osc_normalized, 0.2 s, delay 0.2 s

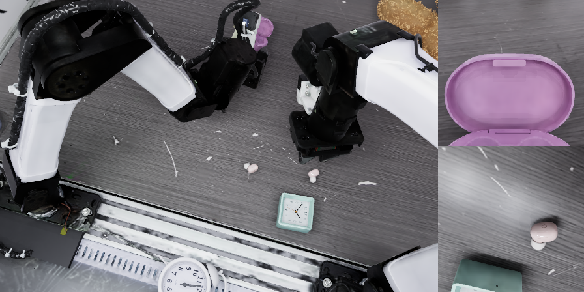R 185 -142 98, -15 0 -99, 38 -92 -6, 33. L 418 20 46, 92 -14 -36, -15 -99 0, 57. Camera -96 -56 703, 38 11 -92, 28 -96 0

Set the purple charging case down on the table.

[-0.040, -0.011, -0.024, -0.043, -0.043, 0.072, 0.30, -0.001, 0.000, -0.045, -0.005, -0.007, 0.004, 0.67]
